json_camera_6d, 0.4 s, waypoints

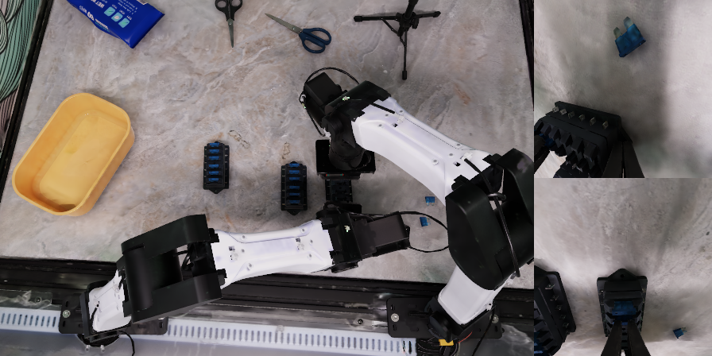R 143 -8 835, 8 36 93, 100 -2 -8, 4. L 144 77 839, 15 -18 97, -3 98 19, 0. Camera 845, -3 -31 -95
{"right": {"position": [0.143, -0.008, 0.835], "rotation": [0.005, -0.934, 0.358, 0.997, -0.023, -0.075], "gripper": 0.004}, "left": {"position": [0.144, 0.077, 0.839], "rotation": [0.988, 0.061, -0.145, -0.033, 0.982, 0.187], "gripper": 0.000}}

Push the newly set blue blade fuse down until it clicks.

{"right": {"position": [0.157, -0.007, 0.804], "rotation": [0.004, -0.927, 0.375, 0.997, -0.025, -0.072], "gripper": 0.003}, "left": {"position": [0.128, 0.093, 0.858], "rotation": [0.993, 0.087, -0.082, -0.076, 0.989, 0.130], "gripper": 0.000}}
